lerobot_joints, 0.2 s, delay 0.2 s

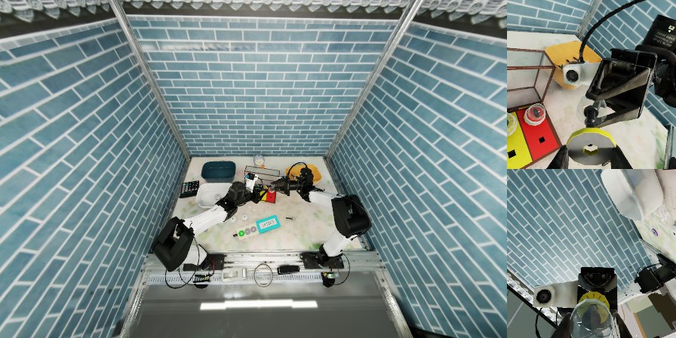R joints 13 100 51 34 -76 108, 335 -57 201, 1 100 -6, -54 -5 -84, 31. L joints -37 82 43 23 22 -26, 306 -5 209, 49 -83 -26, -66 -55 51, 33. Camera -107 61 891, 63 -1 -77, -1 -100 1
{"right_j1.pos": 13.2, "right_j2.pos": 100.3, "right_j3.pos": 50.9, "right_j4.pos": 34.3, "right_j5.pos": -75.9, "right_j6.pos": 107.9, "right_grip.pos": 33, "left_j1.pos": -37.1, "left_j2.pos": 82.2, "left_j3.pos": 43.0, "left_j4.pos": 22.9, "left_j5.pos": 21.5, "left_j6.pos": -26.5, "left_grip.pos": 36}

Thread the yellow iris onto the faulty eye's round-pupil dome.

{"right_j1.pos": 13.2, "right_j2.pos": 100.3, "right_j3.pos": 50.9, "right_j4.pos": 34.3, "right_j5.pos": -75.9, "right_j6.pos": 107.9, "right_grip.pos": 21, "left_j1.pos": -37.5, "left_j2.pos": 83.8, "left_j3.pos": 43.8, "left_j4.pos": 23.9, "left_j5.pos": 21.0, "left_j6.pos": -26.7, "left_grip.pos": 25}
